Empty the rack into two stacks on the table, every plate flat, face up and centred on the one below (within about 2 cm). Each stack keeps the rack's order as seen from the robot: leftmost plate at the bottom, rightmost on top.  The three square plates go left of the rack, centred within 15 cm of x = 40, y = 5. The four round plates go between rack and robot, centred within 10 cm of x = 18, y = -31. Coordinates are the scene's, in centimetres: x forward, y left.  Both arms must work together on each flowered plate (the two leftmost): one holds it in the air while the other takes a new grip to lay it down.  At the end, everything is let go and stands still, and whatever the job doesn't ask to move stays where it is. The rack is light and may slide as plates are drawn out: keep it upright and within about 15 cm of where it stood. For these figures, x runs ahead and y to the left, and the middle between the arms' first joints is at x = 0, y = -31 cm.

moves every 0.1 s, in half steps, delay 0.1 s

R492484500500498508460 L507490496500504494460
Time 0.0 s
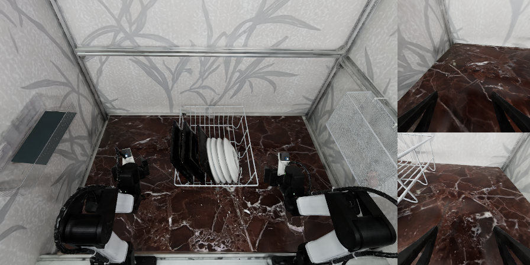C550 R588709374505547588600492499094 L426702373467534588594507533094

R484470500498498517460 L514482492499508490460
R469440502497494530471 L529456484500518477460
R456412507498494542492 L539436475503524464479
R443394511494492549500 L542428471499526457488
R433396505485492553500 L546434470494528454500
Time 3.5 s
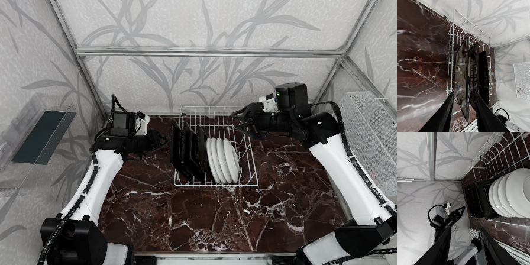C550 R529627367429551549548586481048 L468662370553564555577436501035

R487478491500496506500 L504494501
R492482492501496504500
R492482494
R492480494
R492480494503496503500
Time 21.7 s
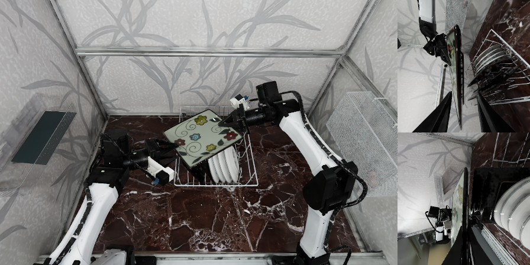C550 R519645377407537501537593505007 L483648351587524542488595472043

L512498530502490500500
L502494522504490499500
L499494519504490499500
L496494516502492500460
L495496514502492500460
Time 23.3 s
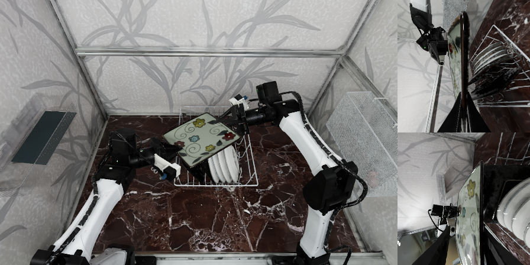C550 R518644377406535499535594505051 L485651356585526546489594467007

R503510505502504493500 L503476497512504497494
R519504503502504493500 L503476495512504497494
R534498504500502494500 L505476495512506497494
R559486503 L505476495512506497494
R577480503 L505476495512506497494
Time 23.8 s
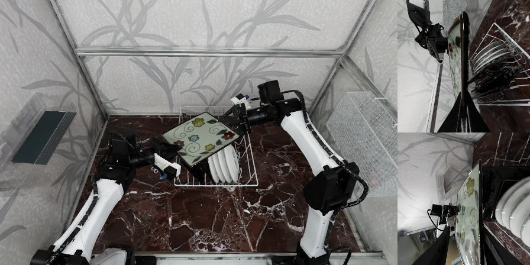C550 R521642377407536501536593507051 L485651356585526547489594468007

R582482499493510498500 L485482498510498498494
R579490492487518497500 L464488503506490499494
R549510491483516496500 L464490505506490499494
R529500484484520494500 L449494509506482499494
R517498485483528492500 L437500510506476499494
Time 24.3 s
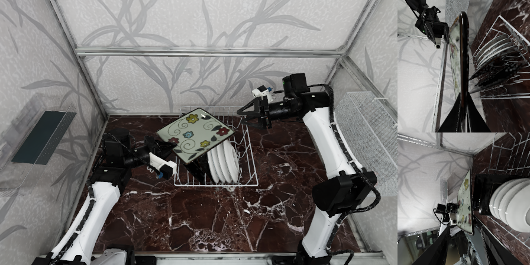C550 R536631375407536511537593508051 L480648357581523553491595471007

R513506495483530490500 L435502511504474499494
R501502498486538487500 L424500518506468500494
R486500502490542484500 L423500520508466500494
R480508503487540483500 L426504519508466500494
R470506506488544485500 L421512522507462502494
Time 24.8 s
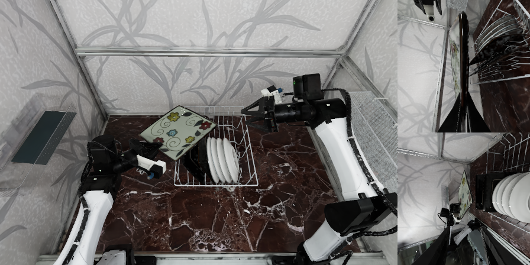C550 R536625369411540524541591500051 L467650358571523567497596471007

R468512510488548485500 L418516525507460504494
R468520512486544487500 L426512525507464504494
R473522517487542491495 L423518530507460504494
R481526523490542492500 L422522535508458506494
R484530527490536494500 L429518531510462506494
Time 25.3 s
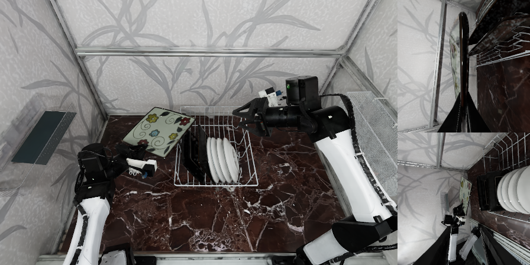C550 R528621362420545539545589489047 L452658362552525582502595469007

R489528530493528496500 L428524535508458508494
R499526535495522497500 L426526540511456510494
R501528535495516497500 L432524540511460510494
R497530530495512497500 L429532545509458510494
R497528528497510497500 L428538548509454510494
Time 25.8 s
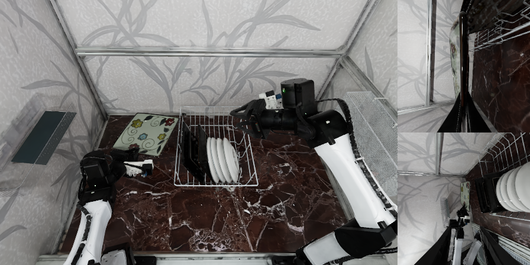C550 R527621362423546544544588484047 L443667365535529589505594467007

R497528528497510497500 L431532547509456512494
R495522522497508497500 L436534548510454514494
R496514516 L440532548512454515494
R495512512 L451516544516460514494
R496514509 L451520542516458514494
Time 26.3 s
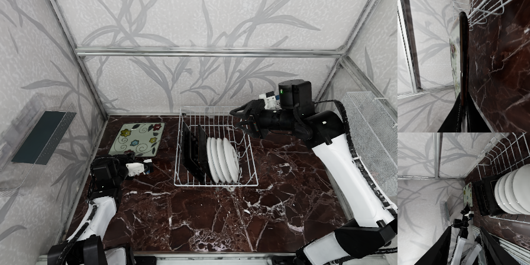C550 R527622365426547548544588482047 L434685370511540591509591459007

R496514507 L449520542519454516494
R497512505 L451514542521454517494
R498506500 L452516537521454517494
L452506531523454517494
L454496530526456514494
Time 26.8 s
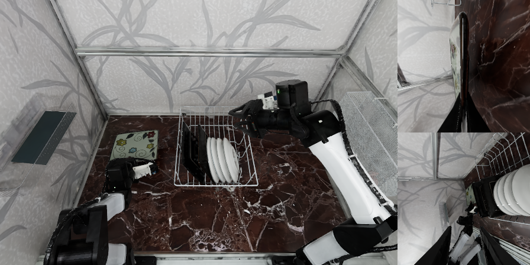C550 R527624366426548548545587481047 L431699373493546589509589455007

L458484527528460513494
L461472525528466511494
L462468522529468509494
L466468519527472509494
L469472516525474508494
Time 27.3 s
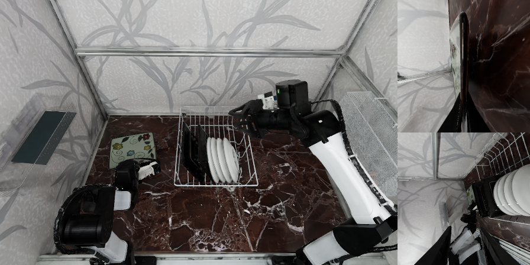C550 R527624366426548548545587481047 L428706375480544587510590457007

L471476514522476507494
L472478511520476507494
L471480509520476507494
L473478509520478507494
L473472509520480507494
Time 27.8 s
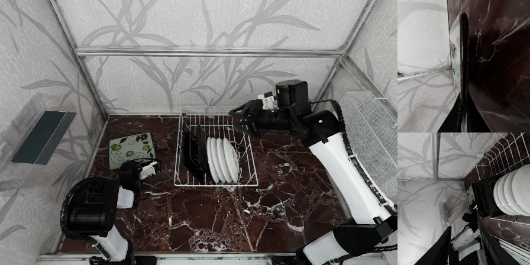C550 R527624366427548548545587481047 L427709376475543587511590458007

L475468508520480505494
L475464508520482505494
L475464508520482505494
L477466508520484505494
L477466506520484505494
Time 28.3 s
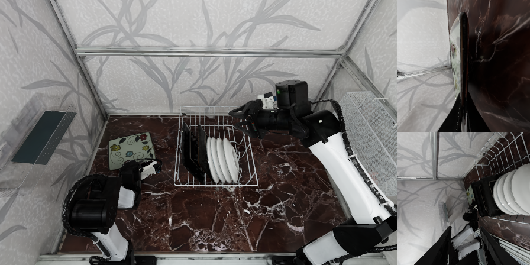C550 R527625366426549547545587480047 L427709377474542587511591459007

L477468506518484506494
L481472505516488504494
L486476503513490503494
L493482504509494502494
L497486503506498500494
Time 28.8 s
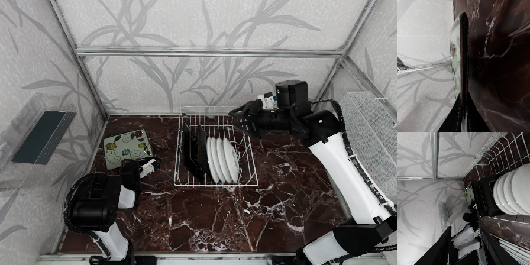C550 R527625366426549547545587480047 L424707377467537587511593465007

L501488504
L501490504
L501490504
L501498504
L501508506
L501524506
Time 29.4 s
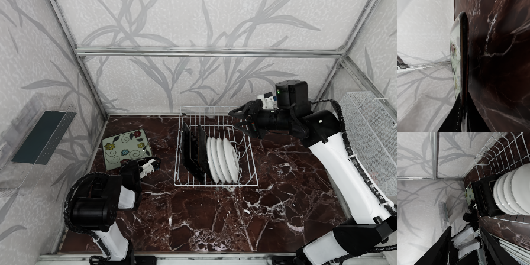C550 R527625366426549547545587480047 L424707377466536587511593465007

L501538506
L501534504506502500494
L501524506508502500494
L502506508511502501494
L501506504506502500494
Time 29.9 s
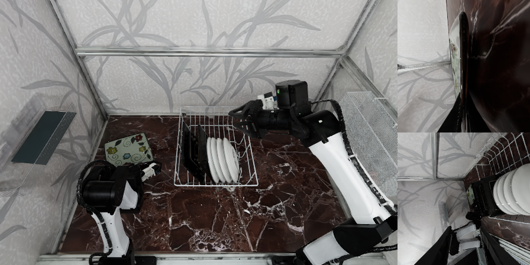C550 R527625366426549547545587480047 L424715377466536587512593466007

hold
hold
L502500500502502501520
L502500500502502501520
L502504500498502500515
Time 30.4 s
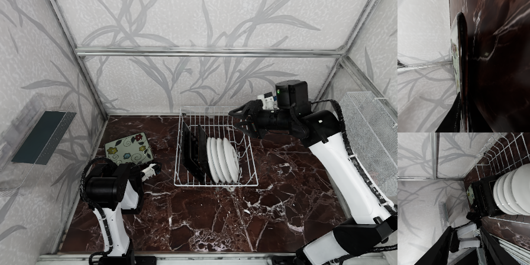C550 R527625366426549547545587481047 L424713378466531589512595471018

L502528491486502502500
L503540487482502501500
L503540487482502501500
L505534478482502501500
L508528469484502500500
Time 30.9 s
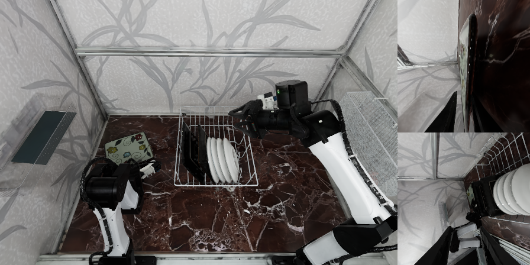C550 R527625366426549547545587481047 L424711379466528590511596474026

L515514455485502500500
L522496449492502500500
L526476450499500494509
L526472450501498487509
L527478462499496473505
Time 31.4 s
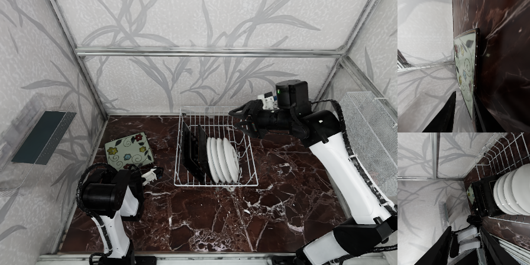C550 R527624366426548547545587481047 L428710372468530590511595472032

L527502468490494461500
L528520474481494451500
L528530474476494446500
L529530476473494443500
L531530477470496442500
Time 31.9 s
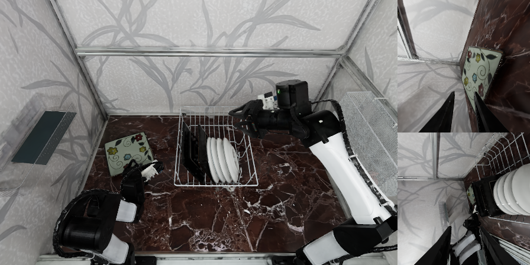C550 R527624366426548547545587481047 L432698370473527592533593483034

L534530473466498441500
L535528468464498439500
L534526462460498440500
L533524459456498443500
L532520457452498442500
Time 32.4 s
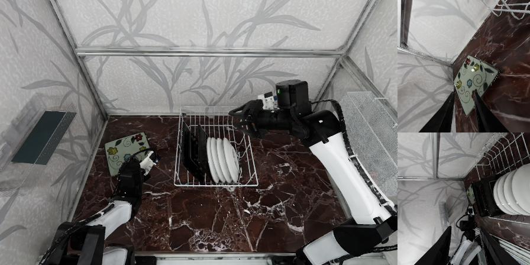C550 R527624366426548547545587481047 L437689369482536592562576482034

L531516453448496443500
L534514454446498444500
L532514455447496446500
L535514458446496444500
L540512463448496441500
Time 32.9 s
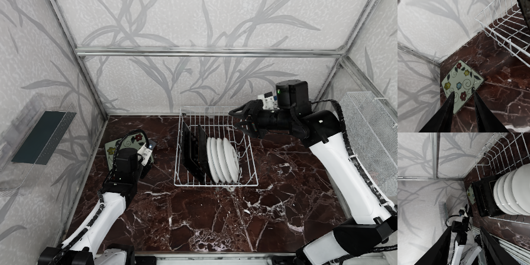C550 R527624366426548547545587481047 L443679369496550587582551474034

L546510470450496443500
L547516475450496443500
L554518476452496442500
L558516477452494442500
L560512478454492442500
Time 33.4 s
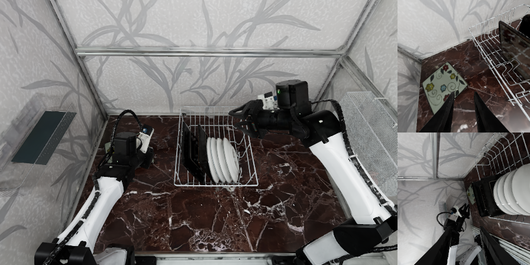C550 R527624366426548547545587481047 L451672371513559579594518471034

L561508480456492443500
L566508477456492443500
L568508476454492444500
L570506474453490444500
L567506472453490446500
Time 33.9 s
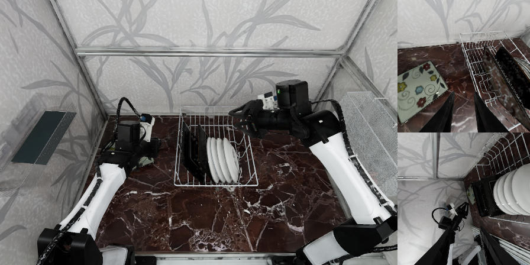C550 R527624366426548547545587481047 L461666375530561574595483475034

L568508468451490447500
L566510467450490451500
L551516466455492462500
L542518464457494468500
L536522464460494471500
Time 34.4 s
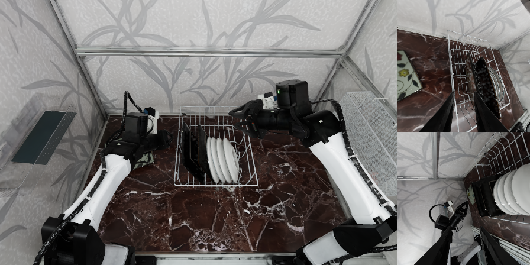C550 R527624366426548547545587481047 L472661376543559568587454485034

L537522466461496475500
L533522467463498478500
L524524467467500484500
L521524468470500487500
L523526467470500487500
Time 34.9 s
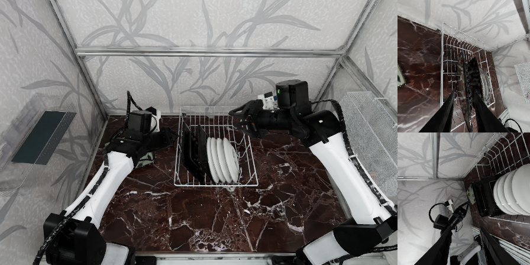C550 R527624366426548547545587481047 L477660375549558564580441492034

L525526469470500487500
L525526471470500487500
L520524472473502491500
L514524474476502496500
L508522473479504497500
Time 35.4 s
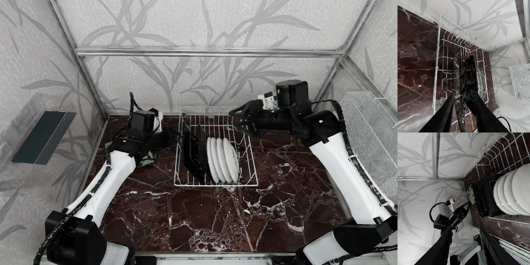C550 R527624366426548547545587481047 L480660375552558562576435497034

L508524473479504499500
L506526474479504499500
L506526474479504499500
L504526474480504501500
L502524475482502503500
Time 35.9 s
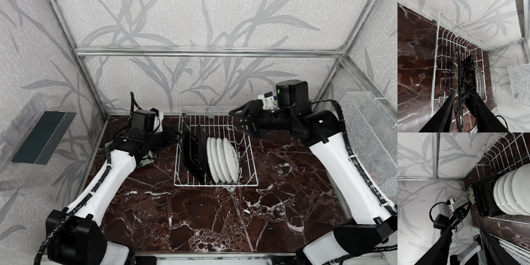C550 R527624366426548547545587481047 L481660374554559560575434498034

L501520479486502502500
L498516486490500502500
L498510490494500501500
L497506497
hold
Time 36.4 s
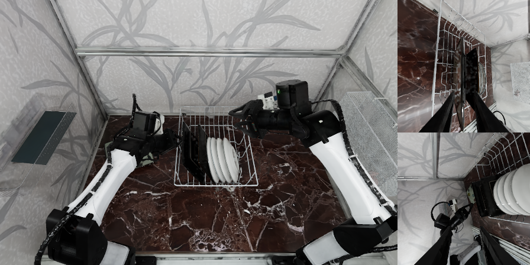C550 R527624366426548547545587481047 L482663371554563555575434502034

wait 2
L503506503
L506514507504498499500
L516526514505496497500
L522540521507494496500
L524542531505494497500
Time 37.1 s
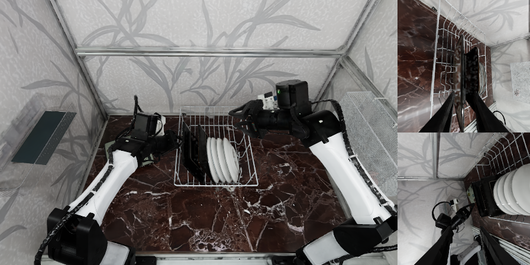C550 R527624366426548547545587481047 L484666371555563555575433502034

L523538542508494498500
L522530544508494500500
L518528539506494500500
L512520530506494500500
L506516523506494500500
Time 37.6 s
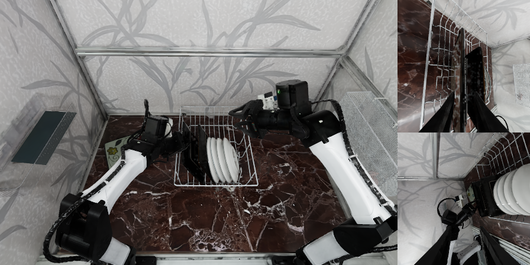C550 R527624366426548547545587481047 L489672376555562556574433502034

L503508518506496500500
L499506513504496501500
L496510509502496501466
L496510507502496501466
L496508507503496503486
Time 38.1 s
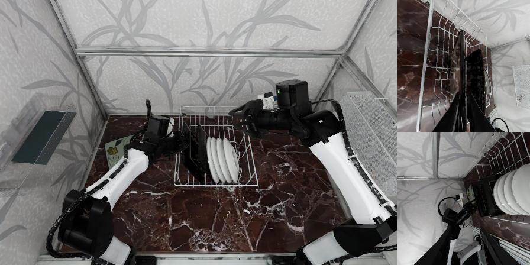C550 R527624366426548547545587481047 L490672378555561557573432502011

L498506507504496501494
L498506507504498501494
L498504507502498501494
L497494505
L497486503
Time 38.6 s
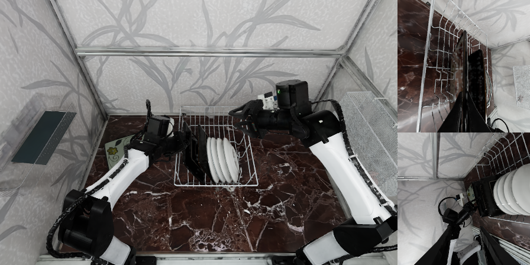C550 R527624366426548547545587481047 L490672378555561557573432502007

L502466501503498505494
L509448502502498510494
L507428502502498508494
L501414504505498505494
L493402504509500496494
L485390506514500490494
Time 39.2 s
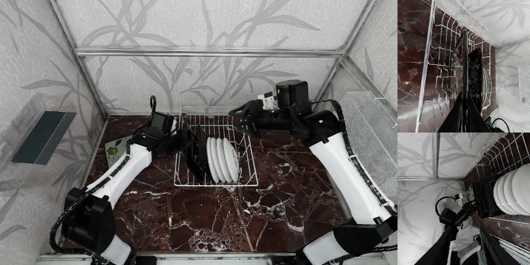C550 R527624366426548547545587481047 L491670377551568553578437506007

L482376509520500489494
L480364509522498490494
L475346506527498499494
L470336504531498508494
L474360505531498507494
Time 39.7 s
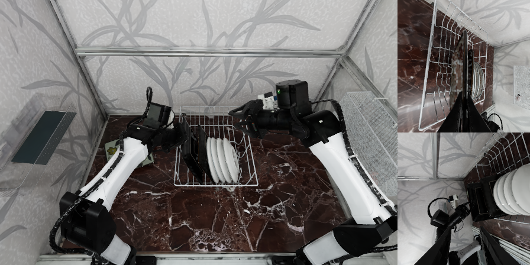C550 R527624366426548547545587481047 L489659375550569552578438507007

L477398508528498503494
L480404501526500512494
L481380490528502520494
L488366495533504516494
L483352492542512520494
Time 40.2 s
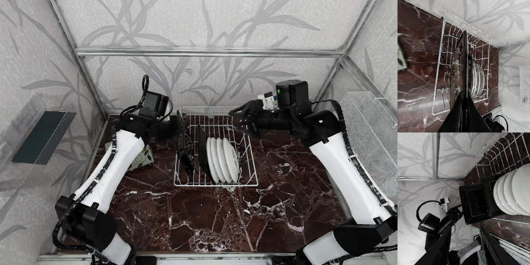C550 R527624366426548547545587481047 L484650374540574555585448507007

L477364483544518526494
L470378479543524532494
L467388477546528536494
L470400481548532535494
L474402480552534534494
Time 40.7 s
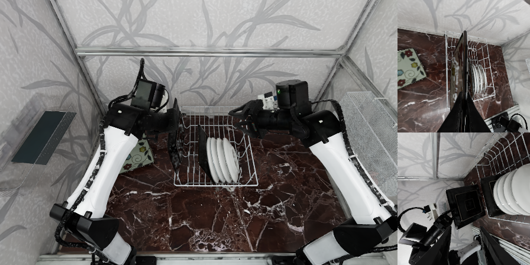C550 R527624366426548547545587481047 L479637371532574559594468488007

L479398483558536533494
L481390482565536529494
L486394485569538528494
L492400492571538525494
L501406504574538522494
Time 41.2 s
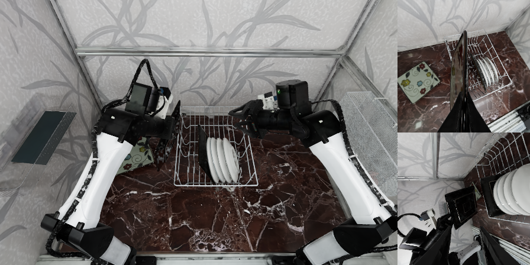C550 R527624366426548547545587481047 L477636366531573561593489466007

L507410513576540522494
L514412513579540519494
L518408514583542518494
L521404511585542515494
L525398510586544515494
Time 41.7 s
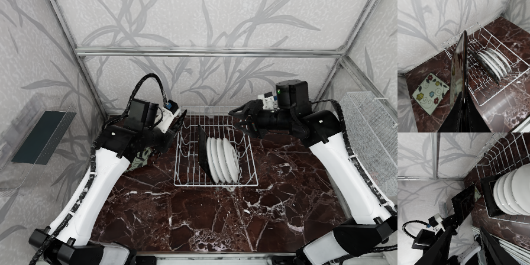C550 R527624366426548547545587481047 L476644364533569565582513445007

L526394512586544515494
L526392512586544513494
L525392510586542515494
L525392508588542514494
R489510507 L522388507589542516494
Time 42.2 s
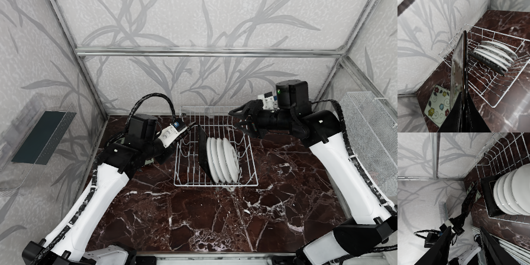C550 R527624366426548547545587481047 L478652361540562567560537429007

R479518514 L522384505589544518494
R461532526 L520378507591544518494
R452548537 L518374508591542518494
R461554541495504497500 L517368510583532510494
R462562545493504496500 L514364513578528507494
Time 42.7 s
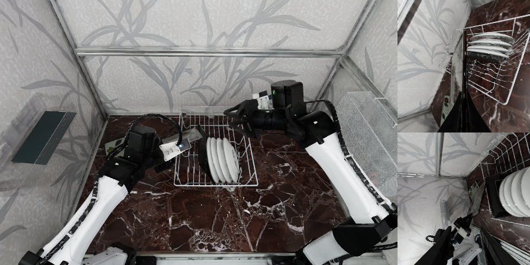C550 R522624366424546546544588485047 L480657358546558567536556426007

R468556543493506498500 L514362515575526503494
R466552538495506497500 L516366512573526502494
R470550535495504497500 L519366510572526498494
R473548532495504497500 L521366509569524495494
R479546530493504498500 L522366507564524494494
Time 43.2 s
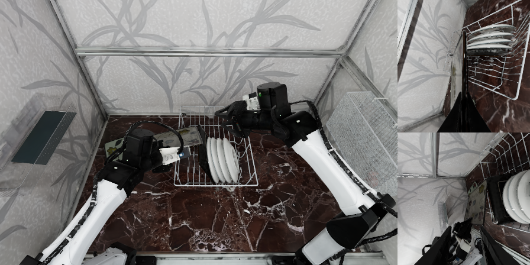C550 R516629370425546546545588485047 L479657358546556569523567430007

R480546528493504498500 L524366506564522492494
R480546526493504498500 L524366506562522490494
R480546526493504498500 L522366507562522490494
R480548526493504498500 L524366506562522490494
R485544522493504496500 L524368506559522489494
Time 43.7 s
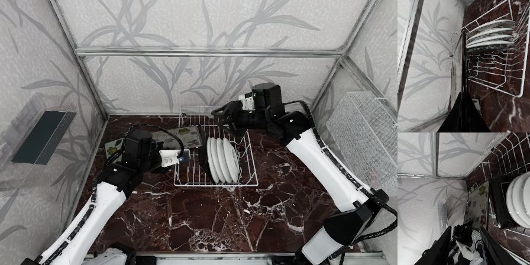C550 R513631373424546547544588485047 L478658358547555570516572433007

R489542519493504496500 L524368506556520486494
R492538517493504496500 L524366506554518484494
R494536516493504498500 L525366508554518484494
R494536516493504498500 L525366508553518482494
R494536516493504498500 L524366506553518482494
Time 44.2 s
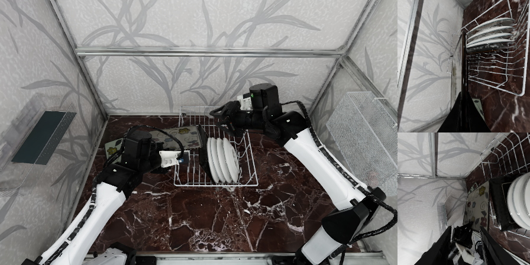C550 R513632373425546547544588485047 L478658358547554570513574434007

R495532514493504496500 L525370508551516483494
R496524509495502497500 L524382512547512484494
R499510502 L518402520540506486494
L507424527532498490494
R501496498 L501442527525494494494
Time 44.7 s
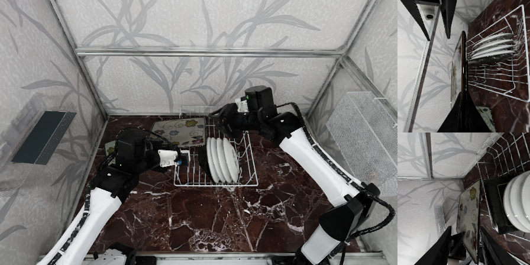C550 R512637375426549546546587481047 L482647356557542571512581443007

R501496498 L497458521519494495494
R501496498 L496470517514494497494
R501496498 L496482516510494498494
R501494498 L495490512506494499494
R501496498 L496492509504496499494
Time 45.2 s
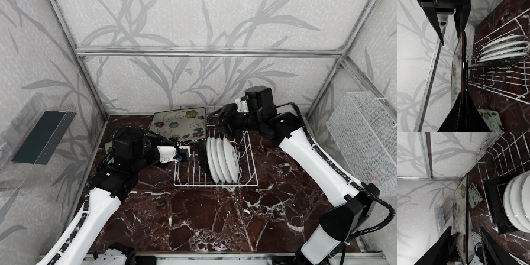C550 R512637375426549546546587481047 L482642358557535575514585450007

R501496498 L498494507
R501496498 L501492506
R501496498 L501492506
R502496500 L501492506
R502496500 L501492504
R501496498 L501494504
R502496500 L501492504
R502496500 L501492504
R502496500 L503492503
R502496500 L502492501
R502496500 L502492501
R502496500 L500490502
R492504502500500502500 L500490502
R483510504499500504500 L502490501
R468520512 L502490501
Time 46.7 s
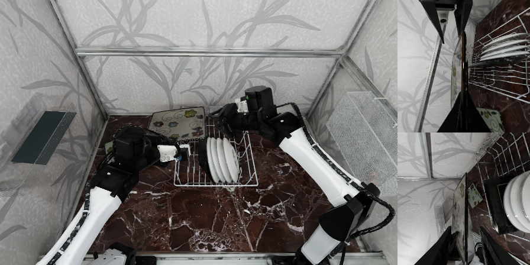C550 R511637376426548547545587481047 L481642359556535575515585449007

R453530518497502505500 L502490501
R447536526 L500490502
R444550537494502501500 L502490501
R454550539494502500500 L502490501
R465536534 L502492501
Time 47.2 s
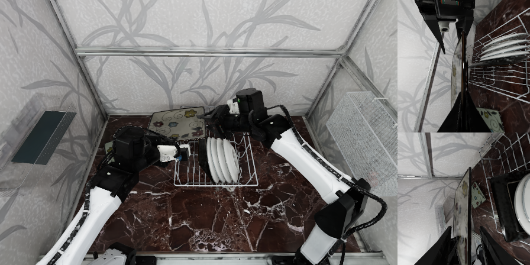C550 R504642378425548545544588481047 L481642359556535575515585449007

R477512522 L500492502
R482494517 L500492502
R485492514503502505460 L500492502
R485496512501502504460 L502492501
R487502512500502502473 L502492501
